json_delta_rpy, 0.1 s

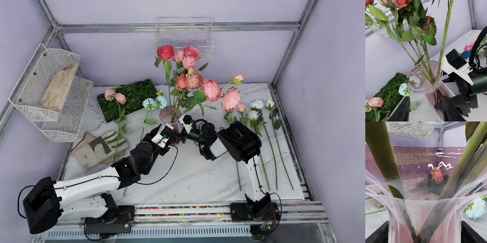R 370 41 130, 43 90 4, 90 -43 -1, 78. L 270 67 253, 92 -37 -15, -40 -80 -45, 39. Camera -194 -6 994, 56 0 -83, -2 -100 -1

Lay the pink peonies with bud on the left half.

{"right": {"grip": 0.74}, "left": {"position": {"x": -1.0, "y": -3.7, "z": 0.0}, "rotation": {"roll": 0.1, "pitch": -0.6, "yaw": -0.8}, "grip": 0.43}}
